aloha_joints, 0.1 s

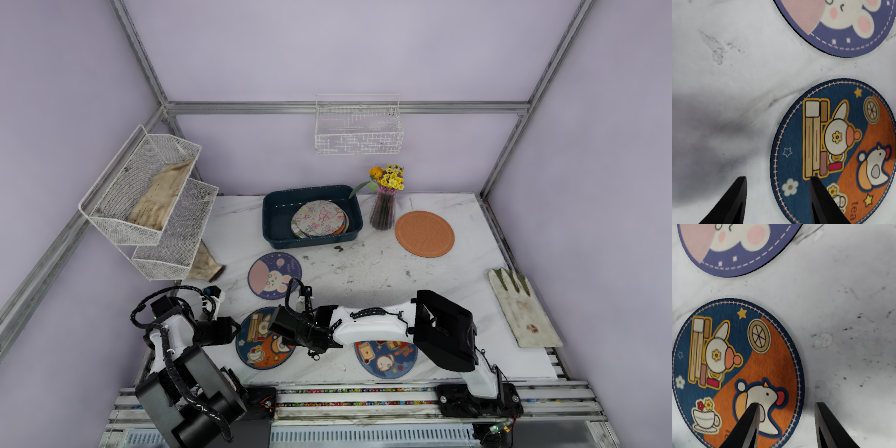R joints 75 122 86 -28 16 71, 172 163 46, 37 33 -87, 7 -94 -33, 39. L joints 42 65 28 -48 30 39, 177 346 47, 39 -33 -86, -6 -94 33, 40. Camera -131 58 877, 64 -1 -77, -2 -100 0
[0.725, 1.142, 0.483, -0.834, 0.518, 0.689, 0.44, 1.303, 2.126, 1.499, -0.492, 0.272, 1.235, 0.42]

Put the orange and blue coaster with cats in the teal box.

[0.733, 1.146, 0.482, -0.849, 0.540, 0.704, 0.43, 1.306, 2.130, 1.496, -0.487, 0.296, 1.237, 0.41]
